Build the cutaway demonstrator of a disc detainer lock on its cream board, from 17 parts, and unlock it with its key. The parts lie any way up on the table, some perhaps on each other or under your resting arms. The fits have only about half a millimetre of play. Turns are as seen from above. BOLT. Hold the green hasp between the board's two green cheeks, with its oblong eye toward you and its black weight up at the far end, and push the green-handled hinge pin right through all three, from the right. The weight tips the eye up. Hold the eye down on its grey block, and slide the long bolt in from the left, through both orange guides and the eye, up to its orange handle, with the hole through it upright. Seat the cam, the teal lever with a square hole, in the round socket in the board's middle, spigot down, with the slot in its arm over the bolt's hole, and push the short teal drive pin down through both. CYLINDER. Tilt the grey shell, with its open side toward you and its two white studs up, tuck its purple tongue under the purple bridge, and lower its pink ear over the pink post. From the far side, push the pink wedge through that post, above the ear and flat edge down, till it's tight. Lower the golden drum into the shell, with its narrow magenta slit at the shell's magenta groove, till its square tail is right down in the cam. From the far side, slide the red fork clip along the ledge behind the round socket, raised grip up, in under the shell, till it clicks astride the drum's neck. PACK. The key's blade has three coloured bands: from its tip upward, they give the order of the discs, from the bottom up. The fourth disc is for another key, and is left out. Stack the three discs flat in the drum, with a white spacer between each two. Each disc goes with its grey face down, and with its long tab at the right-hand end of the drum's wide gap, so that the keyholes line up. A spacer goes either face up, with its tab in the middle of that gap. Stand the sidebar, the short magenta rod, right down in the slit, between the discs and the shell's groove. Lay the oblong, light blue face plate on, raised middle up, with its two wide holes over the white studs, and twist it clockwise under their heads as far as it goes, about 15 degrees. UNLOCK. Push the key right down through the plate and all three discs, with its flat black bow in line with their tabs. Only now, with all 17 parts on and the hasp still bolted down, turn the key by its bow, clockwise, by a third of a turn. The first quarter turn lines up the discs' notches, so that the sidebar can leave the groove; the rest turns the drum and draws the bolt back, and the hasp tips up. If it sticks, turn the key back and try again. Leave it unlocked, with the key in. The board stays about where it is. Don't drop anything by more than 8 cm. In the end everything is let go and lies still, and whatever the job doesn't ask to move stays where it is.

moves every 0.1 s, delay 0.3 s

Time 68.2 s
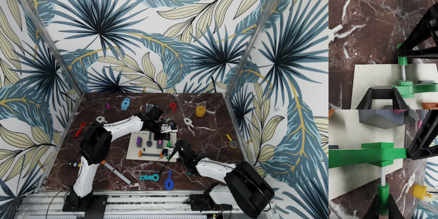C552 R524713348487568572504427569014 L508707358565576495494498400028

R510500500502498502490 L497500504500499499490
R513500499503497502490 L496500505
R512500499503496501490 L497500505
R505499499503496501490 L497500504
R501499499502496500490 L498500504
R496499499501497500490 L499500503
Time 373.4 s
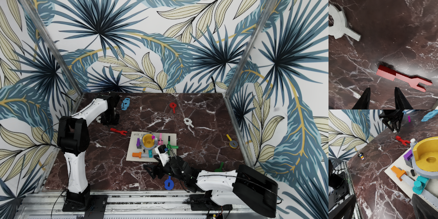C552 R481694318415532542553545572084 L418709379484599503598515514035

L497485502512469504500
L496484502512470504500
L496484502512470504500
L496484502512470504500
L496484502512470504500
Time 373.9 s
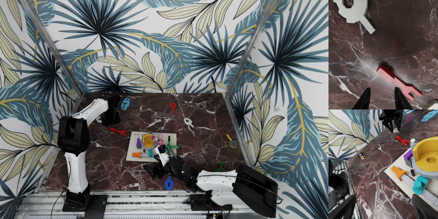C552 R481694318415532542553545572084 L418709379482598504585513551035

L496485502512470504500
L496485502512470504500
L496485502512470504500
L496485502512470504505
L496485502512470504505
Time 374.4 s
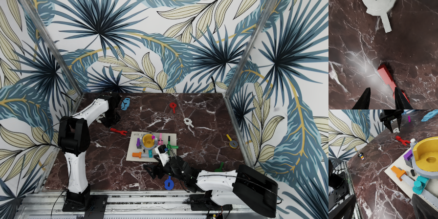C552 R481694318415532542553545572084 L418709379481598504565510576035

L495488501511474504500
L495491501509478505500
L495492501507483505500
L496491501506489505500
L496491501505493506500
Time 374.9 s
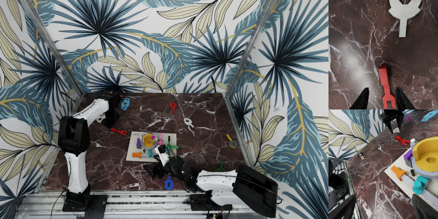C552 R481694318415532542553545572084 L418709379480598504536503593039

L496491501504496506500
L496491500504498506500
L496491500503499506500
L496491500503499505500
L496492500502500503500
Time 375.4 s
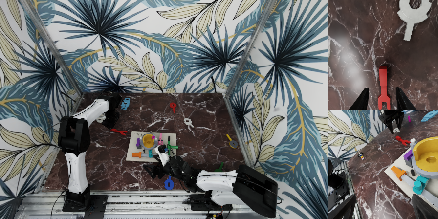C552 R481694318415532542553545572084 L418709379479598504525501597039

L497492500
L498494499
L499496499
L499499498
L500501498
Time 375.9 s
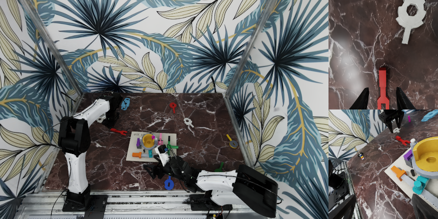C552 R481694318415532542553545572084 L417708380475596507525500597039

L500501498
L500501498
hold
hold
hold
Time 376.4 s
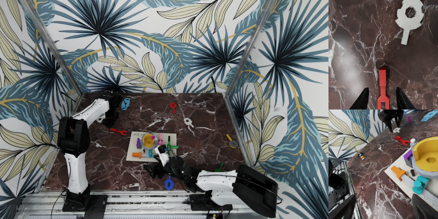C552 R481694318415532542553545572084 L417707380474596507525499597039

hold
L498504500499500500508
L495508500498500500508
L494521501
L494531502
L494536504500499500500
L495532508
L497530510
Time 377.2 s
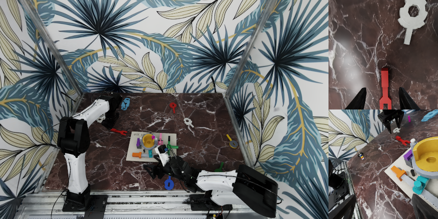C552 R481694318415532542553545572084 L416709378474596506525501597047

L496528509
L497524507
L496523505
L496522504
L495523503
